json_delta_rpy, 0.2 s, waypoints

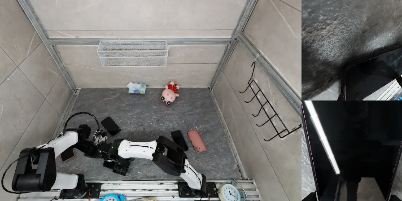R 119 84 25, -1 -1 -100, 96 -29 -1, 74. L 166 217 36, -14 -54 -83, -22 -80 55, 12. Camera -117 -57 888, 64 -1 -77, -1 -100 0

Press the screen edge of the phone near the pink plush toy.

{"right": {"position": {"x": 0.4, "y": 0.6, "z": 4.9}, "rotation": {"roll": 0.5, "pitch": -0.3, "yaw": 0.0}, "grip": 0.78}, "left": {"position": {"x": 0.1, "y": -3.6, "z": -10.4}, "rotation": {"roll": 0.0, "pitch": -0.3, "yaw": -0.6}}}
